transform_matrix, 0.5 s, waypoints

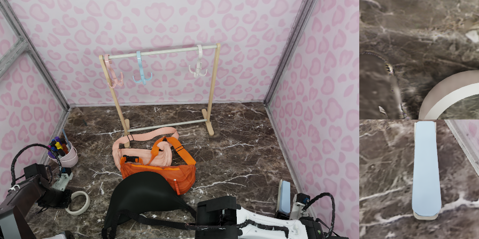R 84 -437 89, 58 -23 -78, -39 -92 -2, 67. L 189 386 26, 19 -3 -98, -7 -100 1, 10. Camera -111 -68 871, 65 -1 -76, -2 -100 -1
right matrix: 0.712 -0.392 0.583 0.084 -0.316 -0.920 -0.232 -0.437 0.627 -0.019 -0.779 0.089; gripper: 0.067
left matrix: 0.979 -0.073 0.190 0.189 -0.070 -0.997 -0.025 0.386 0.191 0.012 -0.981 0.026; gripper: 0.010

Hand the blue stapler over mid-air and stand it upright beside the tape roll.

right matrix: 0.713 -0.404 0.574 0.121 -0.322 -0.915 -0.244 -0.460 0.623 -0.011 -0.782 0.055; gripper: 0.068
left matrix: 0.980 -0.065 0.190 0.186 -0.062 -0.998 -0.018 0.386 0.190 0.005 -0.982 0.056; gripper: 0.034
